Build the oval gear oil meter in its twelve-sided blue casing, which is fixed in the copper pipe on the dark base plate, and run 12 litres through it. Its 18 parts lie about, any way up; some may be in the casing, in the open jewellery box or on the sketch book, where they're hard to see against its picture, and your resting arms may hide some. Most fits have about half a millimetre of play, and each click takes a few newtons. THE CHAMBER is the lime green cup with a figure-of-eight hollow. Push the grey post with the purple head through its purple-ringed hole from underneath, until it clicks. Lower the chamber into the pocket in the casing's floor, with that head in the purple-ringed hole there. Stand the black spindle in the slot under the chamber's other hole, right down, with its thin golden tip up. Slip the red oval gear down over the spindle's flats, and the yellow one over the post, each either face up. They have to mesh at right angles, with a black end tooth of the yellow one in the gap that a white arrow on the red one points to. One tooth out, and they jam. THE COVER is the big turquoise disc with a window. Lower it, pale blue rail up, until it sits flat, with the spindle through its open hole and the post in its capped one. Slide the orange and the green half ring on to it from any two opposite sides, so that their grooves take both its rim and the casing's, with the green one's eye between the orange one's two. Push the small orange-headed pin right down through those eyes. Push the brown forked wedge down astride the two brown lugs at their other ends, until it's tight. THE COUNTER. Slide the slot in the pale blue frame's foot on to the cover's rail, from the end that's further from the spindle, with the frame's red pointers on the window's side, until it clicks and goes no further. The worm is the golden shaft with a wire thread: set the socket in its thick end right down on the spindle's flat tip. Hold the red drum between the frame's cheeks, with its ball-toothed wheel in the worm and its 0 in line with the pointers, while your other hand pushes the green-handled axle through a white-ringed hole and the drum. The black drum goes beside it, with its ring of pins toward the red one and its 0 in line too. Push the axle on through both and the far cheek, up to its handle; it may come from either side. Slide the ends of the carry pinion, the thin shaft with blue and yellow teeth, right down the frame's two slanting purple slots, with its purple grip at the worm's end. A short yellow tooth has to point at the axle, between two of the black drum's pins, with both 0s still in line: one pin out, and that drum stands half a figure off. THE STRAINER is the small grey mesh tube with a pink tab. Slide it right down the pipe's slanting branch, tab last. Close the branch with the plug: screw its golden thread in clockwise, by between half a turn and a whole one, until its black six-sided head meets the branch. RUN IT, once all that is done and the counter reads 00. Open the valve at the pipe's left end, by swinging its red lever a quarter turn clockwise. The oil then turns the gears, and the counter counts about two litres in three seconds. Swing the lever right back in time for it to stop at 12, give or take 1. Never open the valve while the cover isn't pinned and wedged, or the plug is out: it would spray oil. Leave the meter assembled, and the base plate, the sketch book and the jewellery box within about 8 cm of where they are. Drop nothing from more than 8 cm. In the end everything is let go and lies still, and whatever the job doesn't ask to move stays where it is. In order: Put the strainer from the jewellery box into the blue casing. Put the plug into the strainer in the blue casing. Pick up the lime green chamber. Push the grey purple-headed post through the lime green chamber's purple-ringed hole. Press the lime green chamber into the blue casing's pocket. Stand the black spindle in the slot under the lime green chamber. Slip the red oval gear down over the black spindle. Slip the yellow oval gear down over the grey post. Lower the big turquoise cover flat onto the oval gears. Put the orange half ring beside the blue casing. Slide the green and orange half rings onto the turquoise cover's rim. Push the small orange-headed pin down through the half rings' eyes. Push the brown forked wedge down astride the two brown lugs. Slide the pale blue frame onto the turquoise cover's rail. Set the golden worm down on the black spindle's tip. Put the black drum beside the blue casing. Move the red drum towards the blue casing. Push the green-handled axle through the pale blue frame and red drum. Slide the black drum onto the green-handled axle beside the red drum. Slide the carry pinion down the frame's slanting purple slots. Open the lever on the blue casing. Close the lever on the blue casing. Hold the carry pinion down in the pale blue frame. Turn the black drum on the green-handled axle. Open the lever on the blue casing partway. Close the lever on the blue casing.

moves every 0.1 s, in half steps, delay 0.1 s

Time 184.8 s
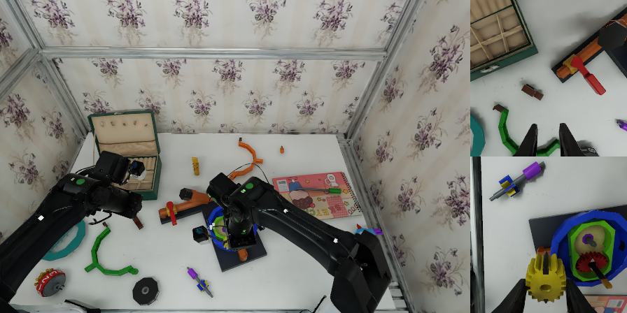C550 R499685329491600503481495598039 L428678352510592539594503467022

R493510559506484485490
R495510549505488486490
R497506545505490486490
R495508549503492488490
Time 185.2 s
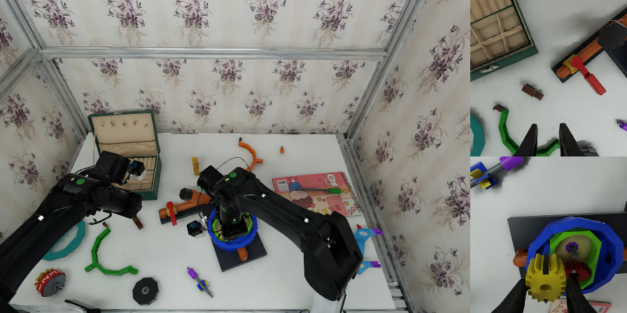C550 R496690337498600503472497596039 L428678352510592539594503467022

R499510544502494486490
R504506535501496489490
R507498525503498490490
R507496522501498492490
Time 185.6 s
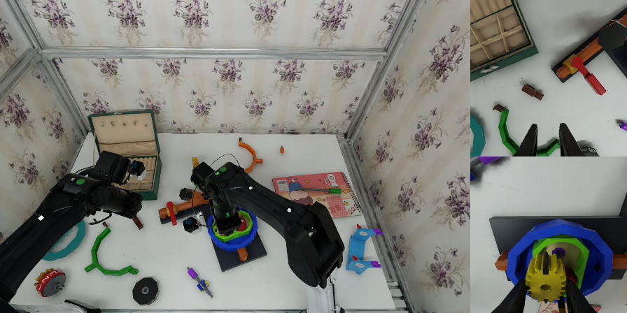C550 R493693343503600502468498595039 L428678352510592539594503467022

R507496522501498492490
R506498523501498492490
R507502522501500492490
R506500523501500492490
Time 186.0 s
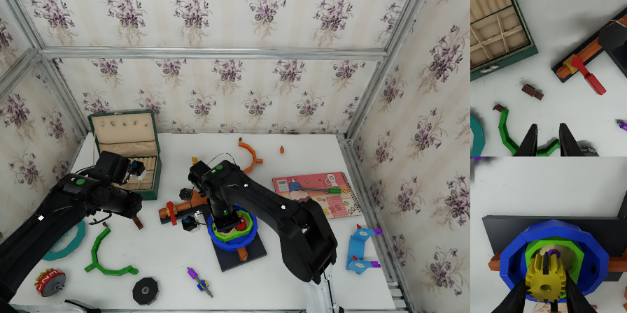C550 R492695345505600502467500594039 L428678352510592539594503467022

R508498519501500492490
R510494515501500494490
R513492510
R512490509
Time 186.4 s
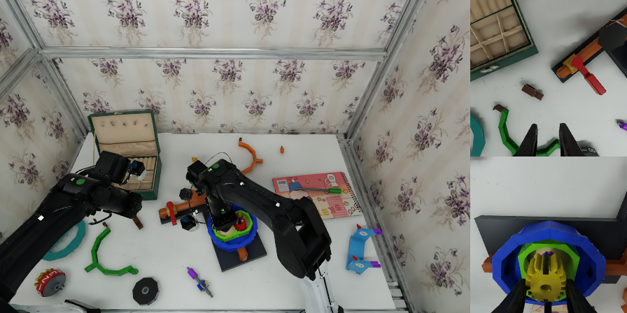C550 R492696346507600502466500594039 L428678352510592539594503467022

R512490509
R510490510
R509492508
R507496505
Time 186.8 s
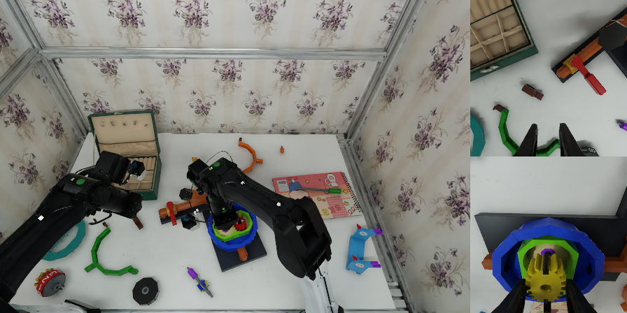C550 R492695347507600502466500594039 L428678352510592539594503467022

R504500499
hold
hold
hold
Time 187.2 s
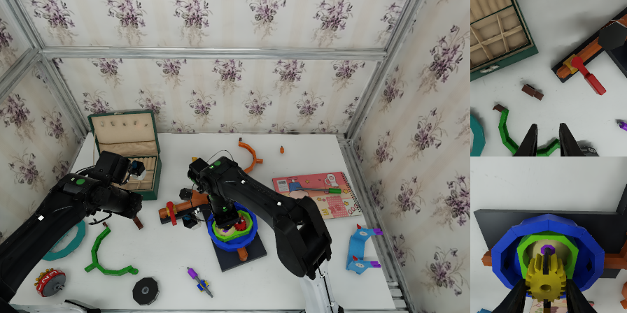C550 R493695348509600502466501594039 L428678352510592539594503467022

hold
R498506501
R496512501
R496518501
R496516501
R496514501
R497512500
R497510500
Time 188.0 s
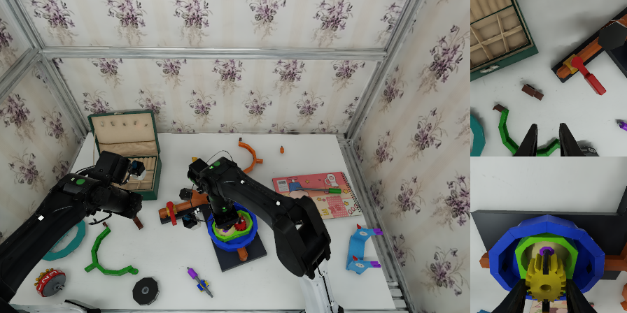C550 R493695348509600502466501594039 L428678352510592539594503467022

R499510498
R499510498
R499508498
R497504500
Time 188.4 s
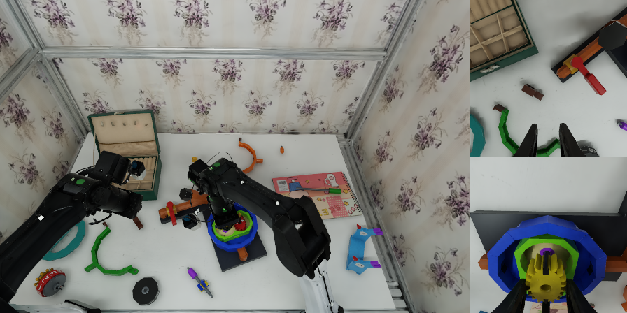C550 R493696348509600502466501594039 L428678352510592539594503467022

hold
hold
hold
hold
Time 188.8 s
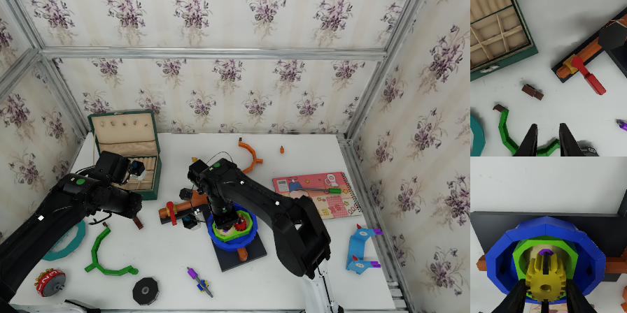C550 R493697348508600503466500594039 L428678352510592539594503467022

R503502498
R506502498499502498490
R503500498
hold
hold
R503496500
R503496500
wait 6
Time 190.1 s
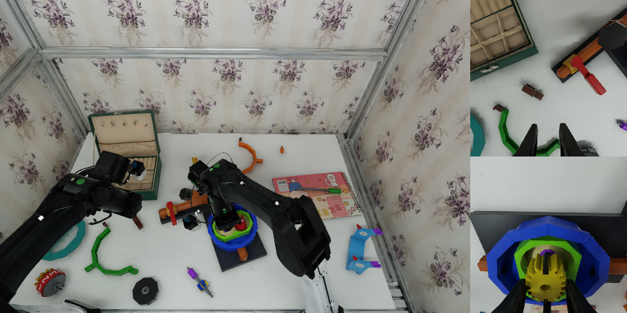C550 R493697347509600502467501594039 L428678352510592539594503467022

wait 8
R498502501
R497506502
R497508502
R497508502
R497510502
R497512502
R498514504
R498516504
R498518501
R498520501
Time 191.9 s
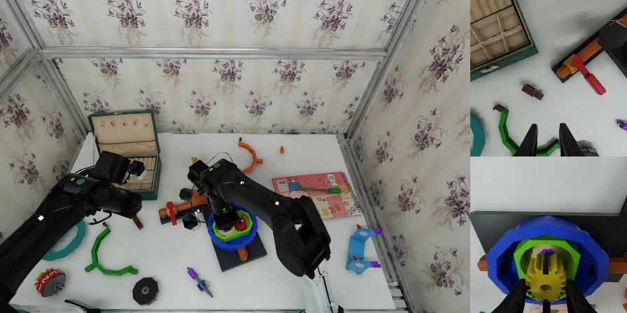C550 R493697348509600502467501594039 L428678352510592539594503467022

R500522500
R502524499
R502524499
R502524499
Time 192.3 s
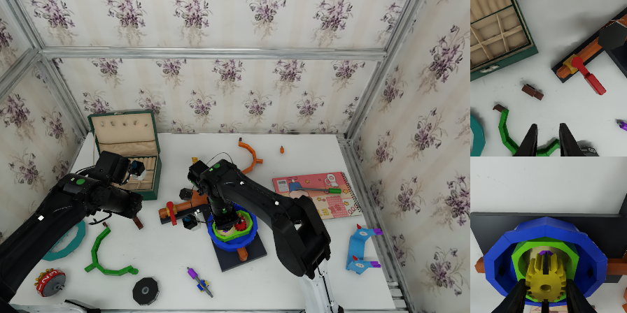C550 R493698348508600503467500594039 L428678352510592539594503467022

R502528499
R500534497
R500534497
R500534500
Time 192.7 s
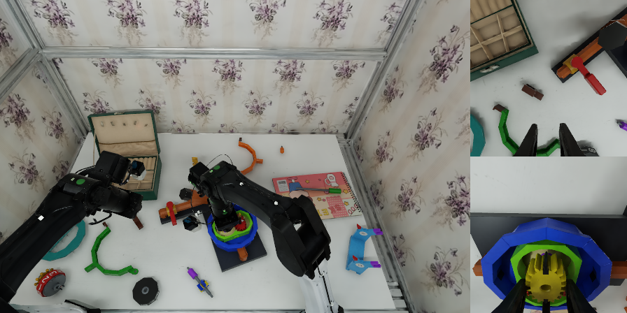C550 R493699348509600503467501594039 L428678352510592539594503467022

R498534501
R500534500
R500530500
R500524500
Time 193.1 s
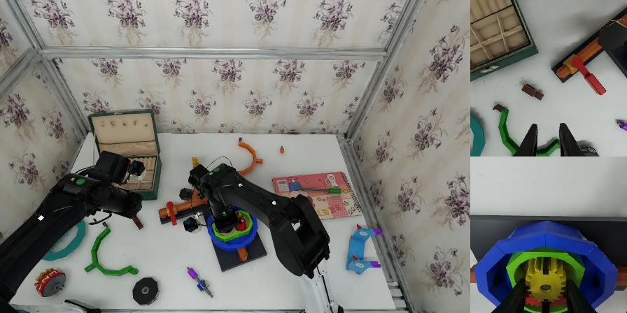C550 R493702348509600502467501594039 L428678352510592539594503467022

R500520500
R499518498
R499518498
R499518498
R500516500
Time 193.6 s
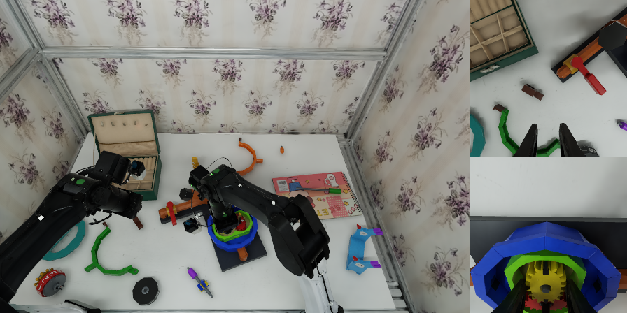C550 R493703348509600502467501594039 L428678352510592539594503467022

R500510500
R500504500
R499504498
R499502498 L478506497498494501500
R499498498 L454512493496488501500
R499498498500500500514 L429516487494484502500
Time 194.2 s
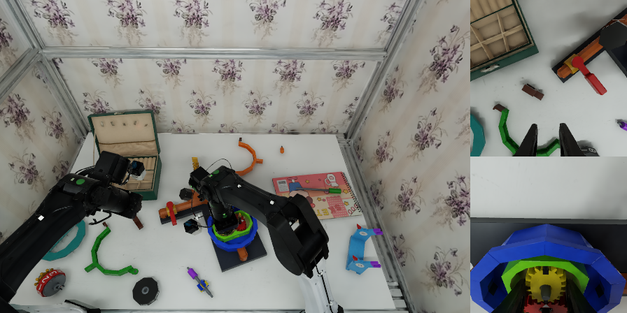C550 R493704348509600502467501594039 L427678352509592538595503469022

R499498498500500500507 L415512483494482502500
R499498498500500500506 L417508479494484502500
R500486497 L417508476494486502529
R501474494 L421510473493488501529
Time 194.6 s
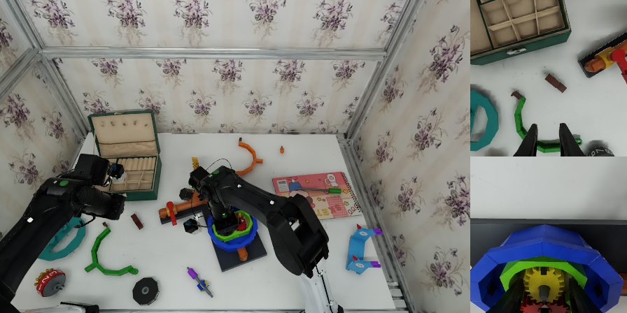C550 R493704348509600503467500594046 L413681351502593537598505482029

R499464493 L424510471492490499515
R498454494 L425508472490492497500
R498448494 L427508471490492497500
R498448491 L428510470492492496500
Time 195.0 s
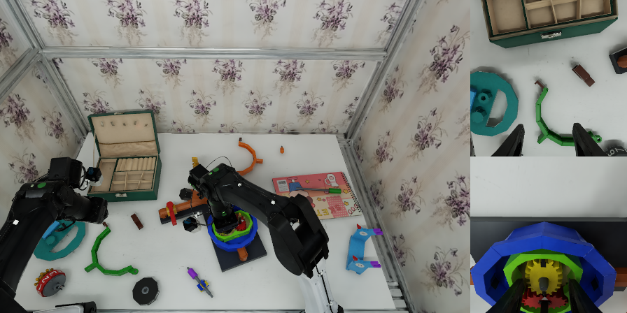C550 R493701348509600503468500595046 L398683348497594534600506493050

R510440497500508503500 L429514472491492495500
R522432503501516504500 L429518474491492495500
R531424507503524508500 L430520476488492494500
R534416511506530511500 L432522477489490493500
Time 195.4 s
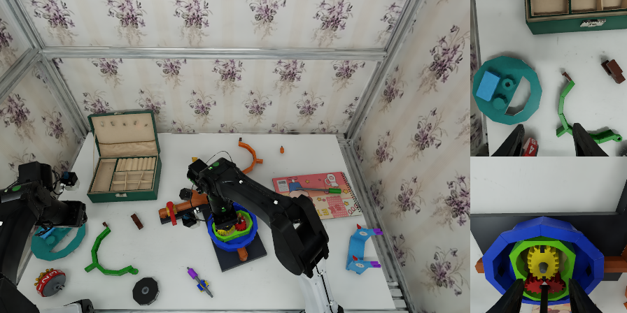C550 R493696349509600502471500596046 L383684345494595530600506503050

R537410512508532514500 L430520481491490492500
R533410510511532517500 L429514484494488492500
R531416507511532517488 L428516493494486492500
R529424508511534517488 L428520498497482492500
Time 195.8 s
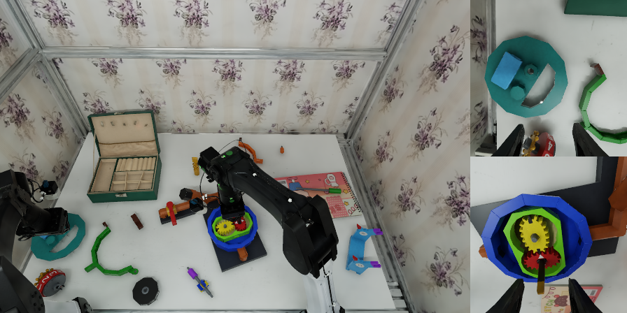C550 R499688353506600505487496599043 L370689340493597523599504513050

R527430509511532517493 L430522501497482492500
R531434514512538519500 L445532508498478491500
R535432518514542522500 L457540513499476493500
R539438520516546523500 L475526517501482494500
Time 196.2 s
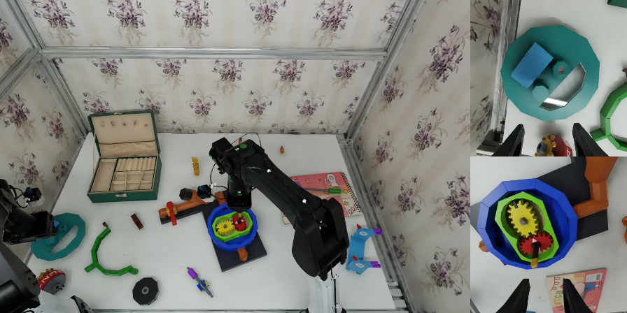C550 R505683356502600508505491600034 L360695338495598517597501524050

R539444523517548525500 L486512511502488496500
R539460523517548525500 L493500508503492498500
R535468526517548525500 L495496504503494498500
R535476528520548525500 L497496502
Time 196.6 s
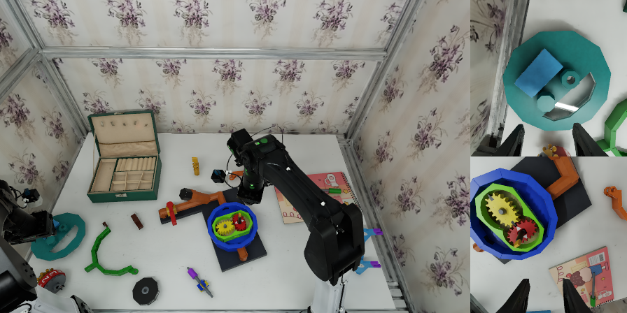C550 R513679359498599514530487595034 L358698340494598517596500529050

R533476533521550527500
R532480534523550526500
R530480538524550527500 L500498503
R531486539525548526500 L501496504
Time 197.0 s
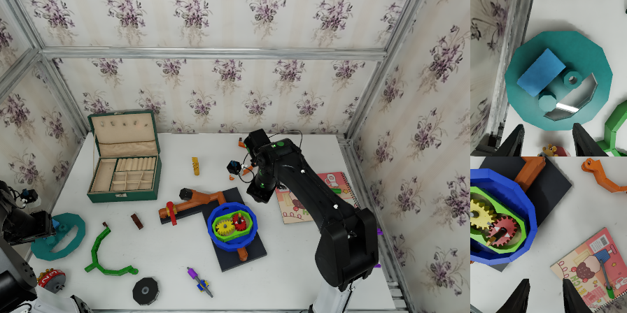C550 R521681363496598520554486583034 L358698340494598517595500531050

R532486541525548526500 L501498504
R532486544527550525500 L501498504
R531486547528550526500
R533486548530550525500
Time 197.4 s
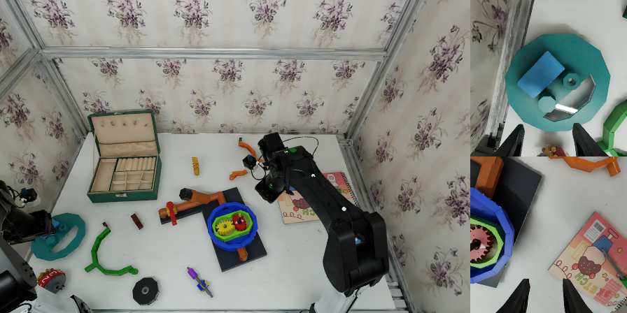C550 R528685367495596526574486566034 L357698340495598518595499531050

R534484550530550525500
R534482552531550524500
R535480551530550522500
R538476552530550522500
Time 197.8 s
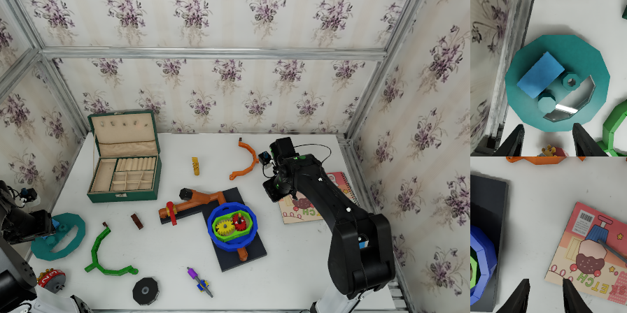C550 R535689371495594534589489544034 L357698340495598518595499531050

R539472550530548519500
R528466542528536516500
R524462540528532513500
R522458538527530512500
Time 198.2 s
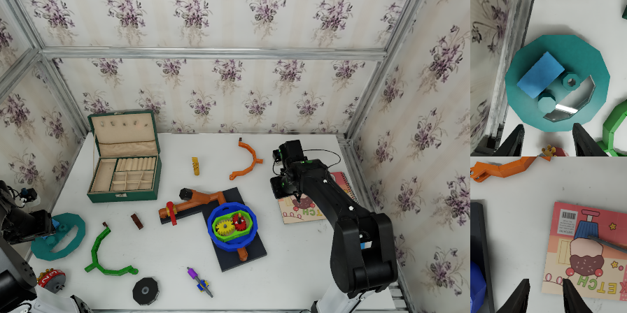C550 R540692375496592540597494523034 L357698340495598518595499531050

R524458534526528510500
R525460531522526508500
R522460528521524507500
R519460528521522507500
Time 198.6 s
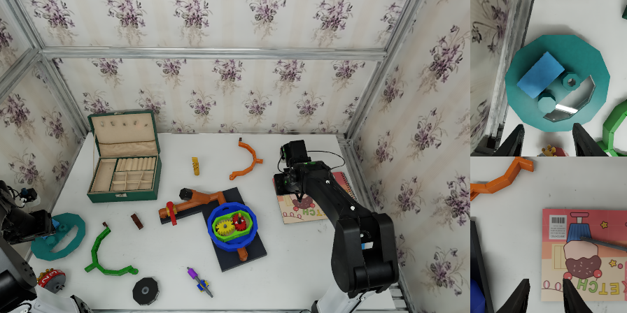C550 R543692378498590544599498510034 L357698340495598518595499531050

R521460527521520507500
R521462527519520505500
R517464522518516504500
R512466519517510502500
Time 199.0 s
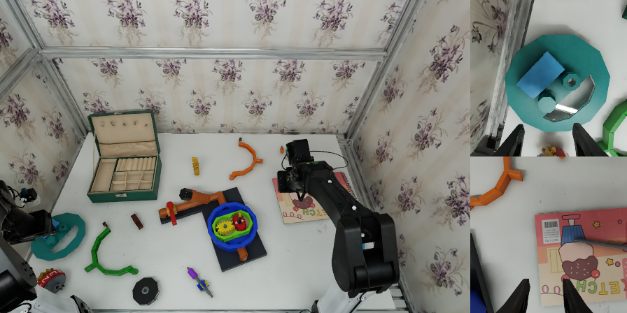C550 R546691380499588547600500501034 L357698340495598518595499531050

R508466517516506500500
R507466515516506500500
R507466515514504499500
R507466515514504499500
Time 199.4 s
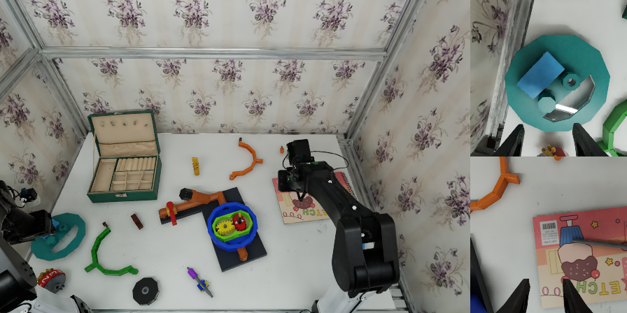C550 R546691380500588548600501498034 L358698340495598518595499531050

R505468513513502500500
R505472509510502500500
R502482506506500501500
R501494504
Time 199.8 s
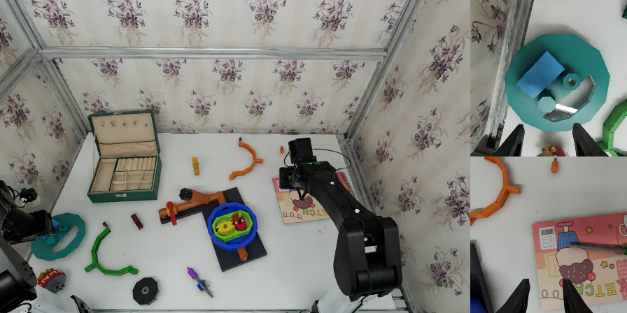C550 R547688382501585552600501497034 L358698340495598518595499531050

hold
hold
hold
hold
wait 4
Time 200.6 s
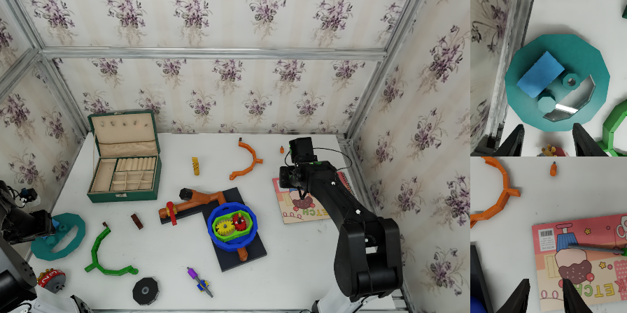C550 R547687382501585553600501497034 L358698340495598518595499531050

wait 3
L499520498498500501500
L499536498
L499544498496500501500
L499550498
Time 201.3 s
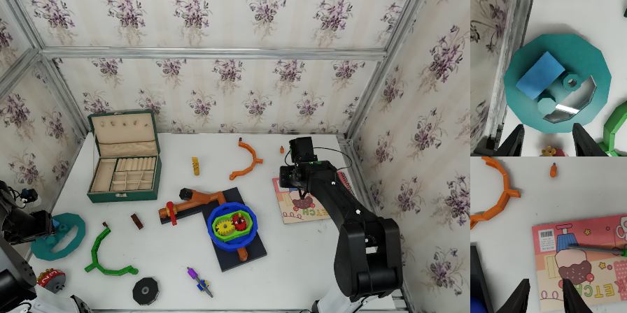C550 R547687382501585553600501497034 L358699340495598518595499531050

L496542501
L496538501
L496532501
L498528501
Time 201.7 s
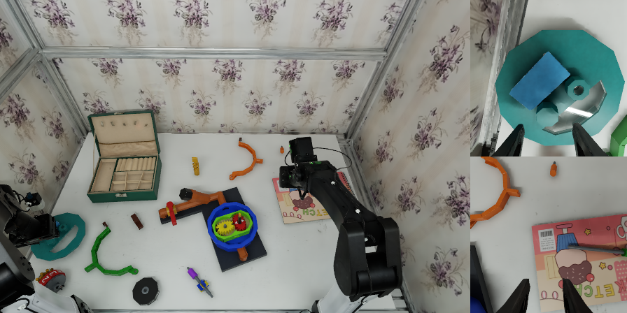C550 R547687382501585553600501497034 L357704341496598517595499531050

L498528501
L500530500
L499532498
L500526497
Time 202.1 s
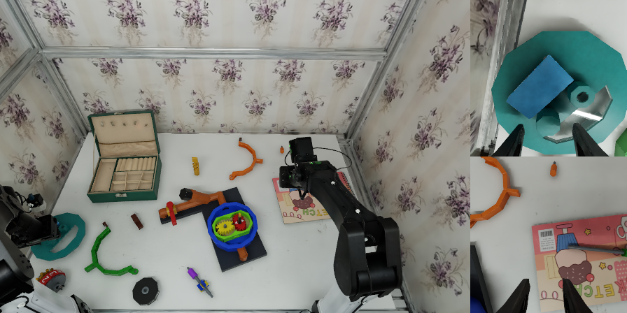C550 R547687382501585553600501497034 L357707341496598517595499531050

L500520497
L502514496
L502514493
L504514492
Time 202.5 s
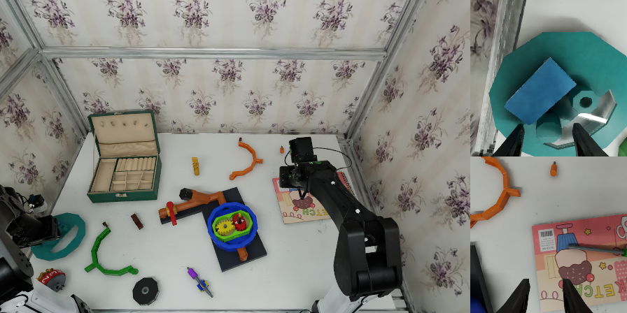C550 R547687382501585553600501497034 L356708342495598517595499531050

L504514492
L503510495
L502506499
hold
